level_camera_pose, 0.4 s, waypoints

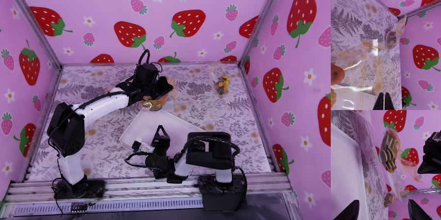R -17 794 393, -6 6 100, 24 -97 7, 66. L 35 693 566, 68 53 50, 62 -78 -2, 3. Camera 913, 1 84 54, 100 -2 0
R496698348494506600524403507066 L509673392568553550562422498003

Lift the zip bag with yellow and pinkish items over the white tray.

R506691356499510599561421509055 L504670383579551535561427469000
